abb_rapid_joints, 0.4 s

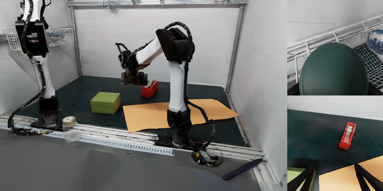R joints 53 94 59 -12 33 29, 326 -16 131, 78 14 -61, 18 -98 0, 94. L joints 31 84 122 -84 -24 -24, 227 518 407, 32 67 -67, 91 -42 0, 79. Camera -679 -314 495, 89 22 -39, 24 -97 0
T_ROB_R: MoveAbsJ [52.5,94.0,59.5,-12.1,32.7,29.2], vmax, fine, tool0;
T_ROB_R: g_MoveTo 94.4;
T_ROB_L: MoveAbsJ [31.0,84.4,121.6,-84.2,-24.3,-24.0], vmax, fine, tool0;
T_ROB_L: g_MoveTo 79.4;

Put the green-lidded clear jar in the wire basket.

T_ROB_R: g_MoveTo 94.5;
T_ROB_L: MoveAbsJ [31.0,84.7,121.6,-84.2,-24.3,-24.0], vmax, fine, tool0;
T_ROB_L: g_MoveTo 44.3;
